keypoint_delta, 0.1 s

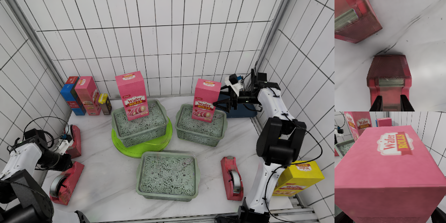R 219 568 579, -92 26 29, 32 4 95, 92. L -459 732 328, 4 98 21, 99 -2 -13, 22. Camera 818, -2 75 66, 100 2 0

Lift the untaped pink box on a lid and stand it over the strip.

R487492502499505499504501507 L499478501492499508504498506
